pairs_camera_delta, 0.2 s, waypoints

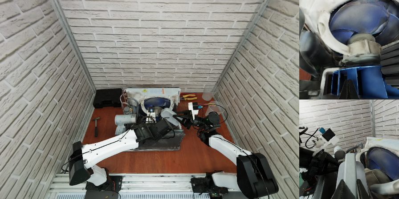R 145 87 682, -96 -28 6, 22 -59 77, 16. L 4 130 704, -2 -23 97, 100 2 2, 0. Camera 861, 2 -66 -75

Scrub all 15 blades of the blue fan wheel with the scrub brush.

R: position x=-23 y=-7 z=-2 rotation rx=+0.6 ry=-2.2 rz=-2.6 grip=-16 | L: position x=+5 y=+10 z=+4 rotation rx=-1.9 ry=+0.7 rz=+0.7
